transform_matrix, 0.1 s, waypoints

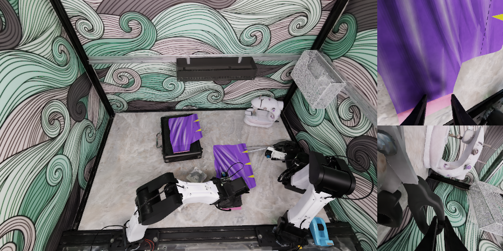R 400 -443 101, 96 -23 -13, 18 20 96, 10. L 140 -128 22, 12 -41 -90, -2 -91 41, 37. Camera -116 75 884, 64 -1 -77, -2 -100 -1
right matrix: 0.199 0.176 0.964 0.400 0.952 0.199 -0.233 -0.443 -0.233 0.964 -0.128 0.101; gripper: 0.010
left matrix: 0.992 -0.015 0.122 0.140 0.036 -0.911 -0.412 -0.128 0.117 0.413 -0.903 0.022; gripper: 0.037

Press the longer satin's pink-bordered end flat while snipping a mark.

right matrix: 0.189 0.186 0.964 0.397 0.968 0.127 -0.214 -0.440 -0.163 0.974 -0.156 0.088; gripper: 0.000
left matrix: 0.996 -0.023 0.091 0.133 0.016 -0.915 -0.402 -0.125 0.093 0.402 -0.911 0.012
